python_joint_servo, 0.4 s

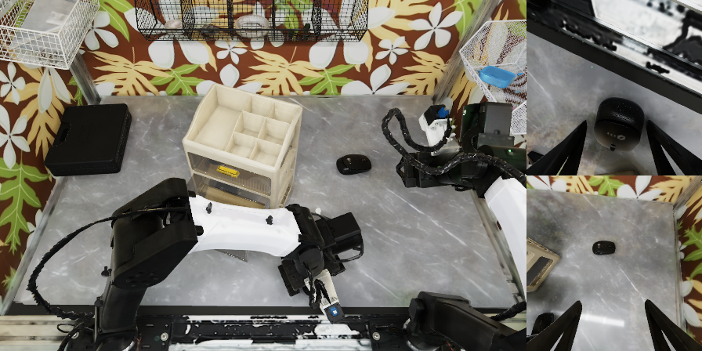R joints -9 60 58 -50 -11 -12, 282 -309 207, 62 9 -78, 13 -99 -1, 79. L joints -74 115 79 -42 1 85, 117 -97 24, 4 -21 -98, -36 91 -21, 79. Camera -149 17 761, 60 0 -80, 0 -100 0
right.servo_j([-0.149, 1.039, 1.010, -0.880, -0.183, -0.218])
right.gripper.move(0.079)
left.servo_j([-1.289, 2.005, 1.384, -0.727, 0.017, 1.482])
left.gripper.move(0.079)

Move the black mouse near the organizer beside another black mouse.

right.servo_j([-0.149, 1.038, 1.012, -0.882, -0.183, -0.221])
right.gripper.move(0.080)
left.servo_j([-1.285, 1.995, 1.383, -0.718, 0.009, 1.476])
left.gripper.move(0.080)
